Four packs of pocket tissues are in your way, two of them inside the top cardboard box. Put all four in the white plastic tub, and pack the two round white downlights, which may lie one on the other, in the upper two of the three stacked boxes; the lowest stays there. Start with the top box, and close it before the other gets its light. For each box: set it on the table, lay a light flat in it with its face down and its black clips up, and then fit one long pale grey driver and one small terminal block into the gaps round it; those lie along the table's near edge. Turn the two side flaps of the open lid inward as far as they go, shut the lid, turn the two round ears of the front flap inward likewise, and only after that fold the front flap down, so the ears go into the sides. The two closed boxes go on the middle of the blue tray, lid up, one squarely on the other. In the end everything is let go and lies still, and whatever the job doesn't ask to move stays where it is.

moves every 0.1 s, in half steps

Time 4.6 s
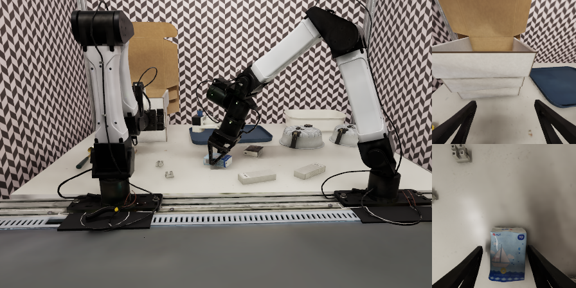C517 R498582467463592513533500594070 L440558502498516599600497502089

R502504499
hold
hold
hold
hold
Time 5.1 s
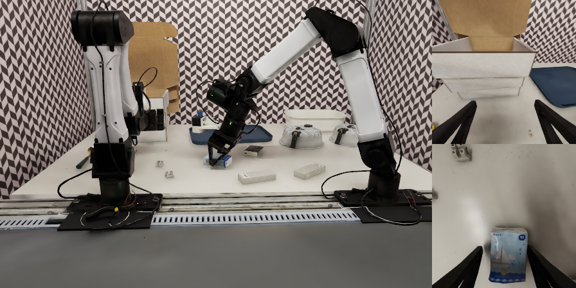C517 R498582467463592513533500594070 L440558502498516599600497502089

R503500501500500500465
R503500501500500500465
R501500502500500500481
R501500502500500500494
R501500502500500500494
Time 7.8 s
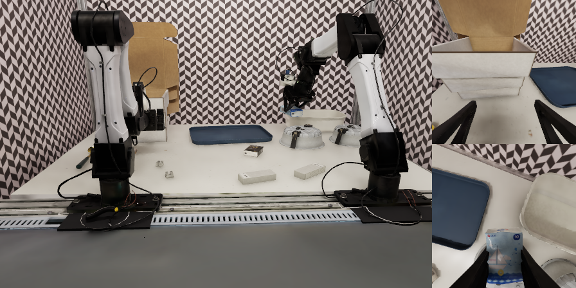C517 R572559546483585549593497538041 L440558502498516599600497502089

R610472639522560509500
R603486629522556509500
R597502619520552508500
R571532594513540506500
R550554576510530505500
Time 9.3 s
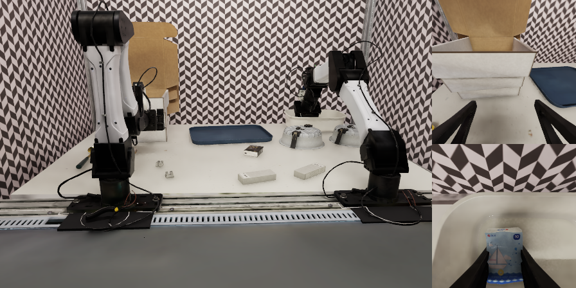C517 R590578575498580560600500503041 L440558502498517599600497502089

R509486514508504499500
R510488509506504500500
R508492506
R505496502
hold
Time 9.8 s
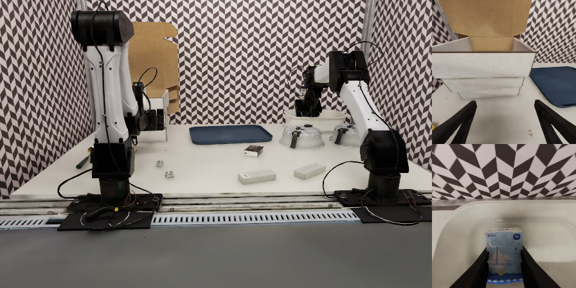C517 R592576576499578563600500501041 L440558502498517599600497502089

hold
hold
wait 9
R497500499500500500528 L488478502500500500460
R497498499500500500528 L474458505498500501460
R499470490500500500518 L451416511496500499465
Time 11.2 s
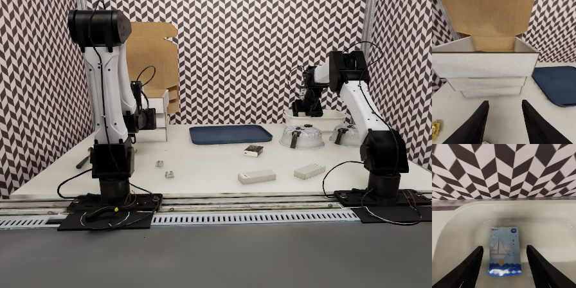C517 R592576576499578563600500501068 L437555502497518598600497504047

R500444483 L436384522494502500486
R491400456 L422388538472504499492
R479358433498502501500 L421416547448506497500
R448356400498506501500 L419462560420506494500
R415380379498508501500 L422494561399506491500
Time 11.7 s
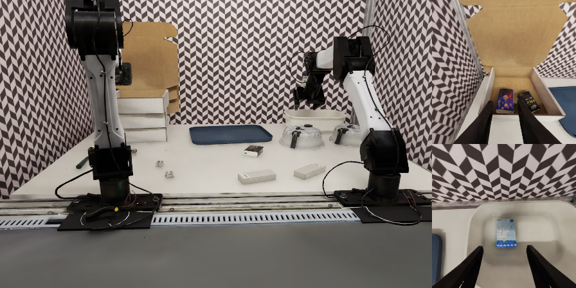C517 R591563570500578563600500499068 L419525513491522597600500509036

R390438356492510503500 L429530557390504488500
R382478357491512503500 L434548542387502487500
R394498361491520503500 L452566525405502489500
R407494367492526503500 L467580507425500490500
R413486367492530503500 L488588483444500492500
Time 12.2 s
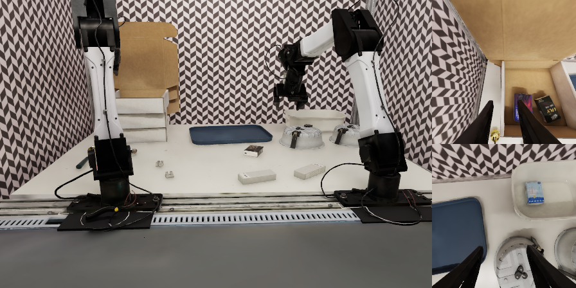C517 R563557539502583556600501495068 L404527532494569572600501508036

R414482363491534503500 L495570480464500494500
R419492354486536503500 L498534482482500496500
R425504346482540502500 L496506489494500500500
R431512340478542499500 L494496496
R435514338478542497500 L494494496
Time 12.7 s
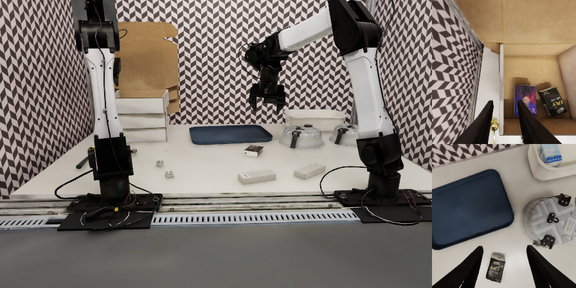C517 R540556512506587549598504481068 L404534530496577564600500507036

R443512344478542497500 L494494496
R451506354480540497500 L494494496
R470518390485536495500 L493494498
R487538420487532494500 L494492500
R512554456490524489500 L496492499
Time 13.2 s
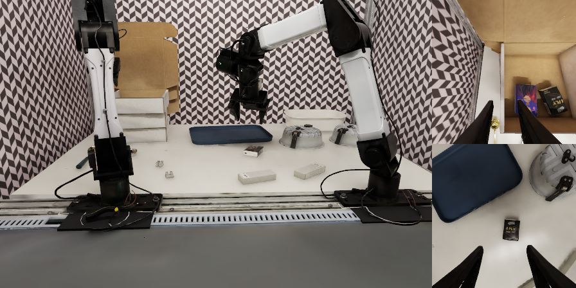C517 R525558490509591540594506465068 L404533529495577563600500507036

R526556478491518486500 L498496501
R531540487493510486500
R525526491496506489500
R523516492496504489500
R525516491496504489500
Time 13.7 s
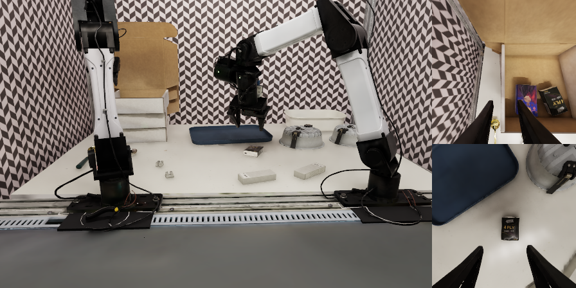C517 R525563489512592538592505460068 L403533529495577563600500507036

R526516491495502487500
R526516491495502487500
R525514491496502489500
R519510493497502491500
R513506495497500492500
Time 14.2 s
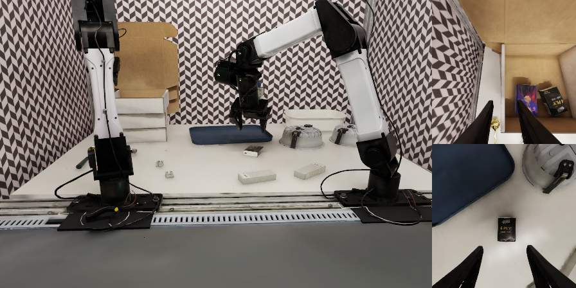C517 R527564488515592537592501460068 L403533529495577563600500507036

R509502497
R504500499
hold
hold
hold
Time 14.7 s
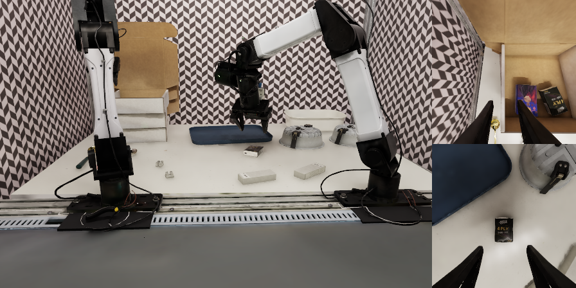C517 R528565488517592536591499459068 L403533529495577563600500507036

hold
R499520504501502502500 L494522519
R503542509 L489544536500502500500
R505568515501504502500 L489564548
R505584520 L491576552
R495576523504502505500 L496560544
R489562523505500507500 L499544534
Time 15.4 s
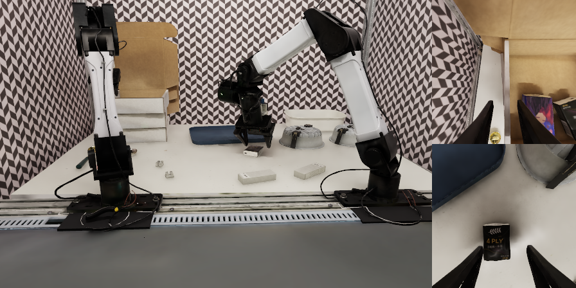C517 R532577488521592533590495457068 L401543535496578562600500507036

R484540520507498508500 L502526523
R485528518507498508500 L502518516
R488516513505498507500 L504516511
R489508510504498505500 L505516509
R490502508 L505518507
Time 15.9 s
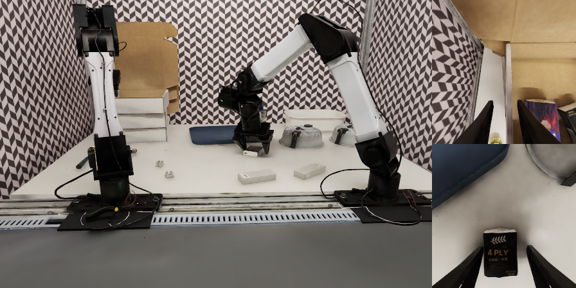C517 R531583491519592535590498457068 L400544537495576564600501507036

R493502505 L504518505
R493502505 L506518504
R493502505 L505512502
R496502501 L505504502
L505500502
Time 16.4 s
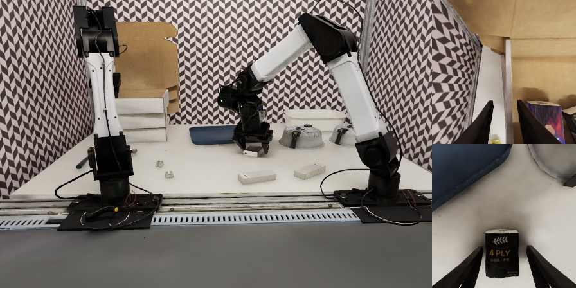C517 R530583491518592536590499457068 L401547537495577563600500507036

hold
hold
hold
hold
R499500498500500500463 L499498498500500500464
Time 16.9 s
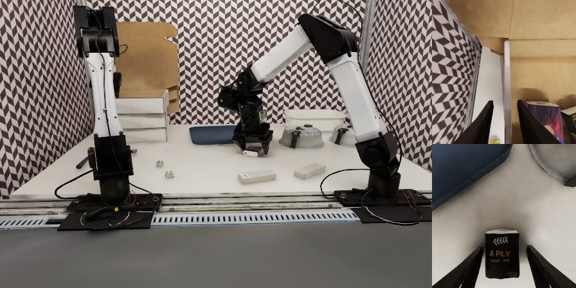C517 R530583491518591536591499458060 L401547538495577563600500507026

R499500498500500500463 L499500498500500500464
R499498498500500500479 L499500498500500500484
R500498500500500500494 L497500499500500500492
R498498501500500500494 L497498499500500500492
R498498501501500502494 L497498499500500500492
R498498501501500502504
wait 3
R496472495 L501476485
R494444489 L503452471
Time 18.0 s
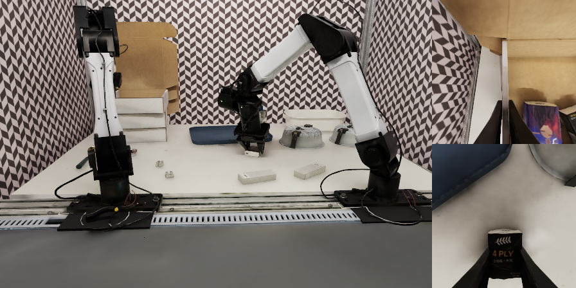C517 R531583491519592536591498458038 L401547538496577564600500507008

R503404497 L522424448
R513366506 L543396423
R546370541506498504500 L582394408506502500492
R582396571 L609402407515502499492
R618436596501496497500 L635424413518502498492
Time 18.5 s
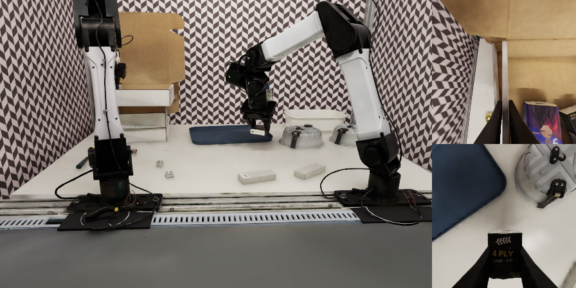C517 R535567496517591538590502457038 L409538524495580560600501507008

R624460607501492496500 L637436426520500497492
R611462612502486499500 L626444435522496497492
R599454618505482502500 L616444438524492496492
R592454629510480503500 L614454439526492495492
R592466631507480502500 L613466441524490496492
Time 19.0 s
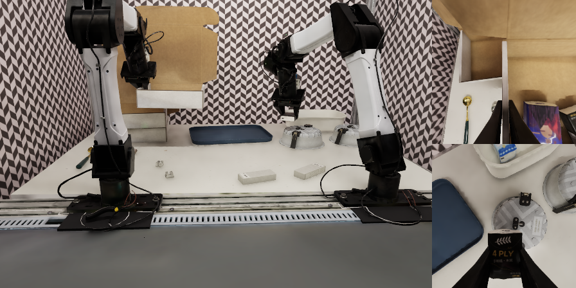C517 R566560521521590538589498455038 L441536505498578562600502501008

R595480626504480501500 L615488441521490495492
R595482626504478501500 L614506443519488493492
R599478624509474501500 L608530445514486493492
R599476626513472500500 L603542449514484491492
R601480624518464498500 L596550458513482489492
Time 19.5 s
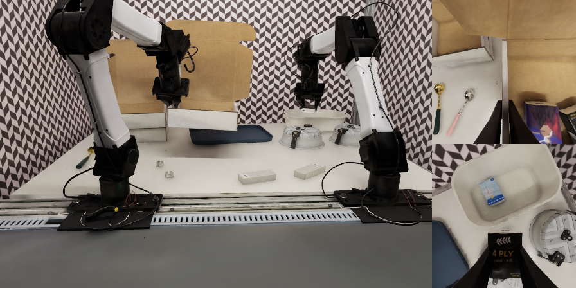C517 R588558543519589542592499460038 L465547490498580560600505496008

R599484626524460496500 L595552463515482488492
R594496624528456495500 L577548479514482487492
R588500630532454493500 L565552492514482487492
R561522619530458494500 L544546504514482487492
R536538604527464497500 L531540510517482488492
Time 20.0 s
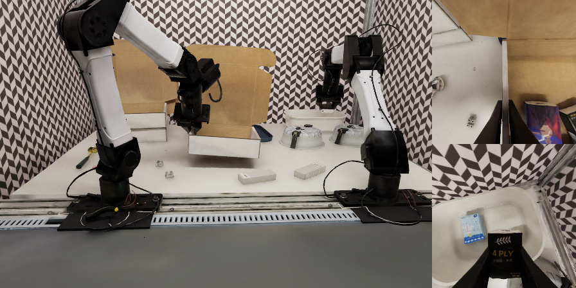C517 R611562564514583554597498477038 L480565480496581558600506497008

R509556580521474499500 L523534517517486488492
R492560568517480500500 L522536522516488486492
R486538558518486502500 L517524524517490488492
R487520549518490502500 L511522519514492491492
R489494542518492502500 L504510511509496497492
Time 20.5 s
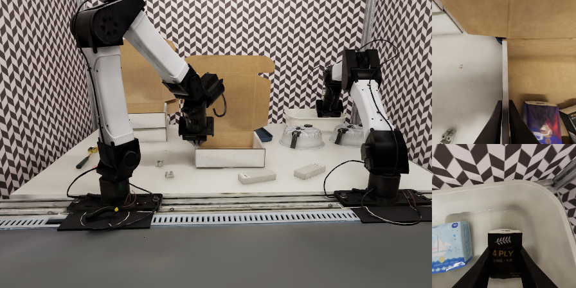C517 R615577571511582557599497485038 L483574481498579562600501502008

R488484534516494503500 L501502508506496500492
R488490525511494502500 L498498505
R490488525511494502500 L497498503
R490488525511494502500 L497496503
R489488523510494503500 L494496502
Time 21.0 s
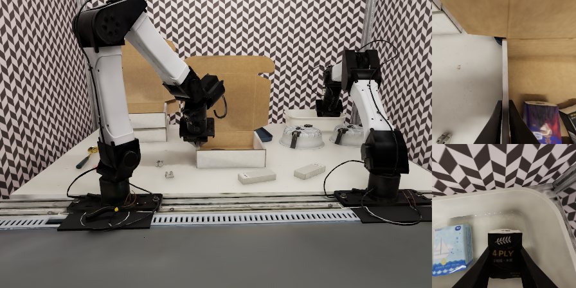C517 R615576573510580559599498486038 L484575482498578563600500503008

R490490520510496503500 L494496502
R491488516507496502500 L494498502
R493492509 L494498502
R495494504 L496498501
L496498501
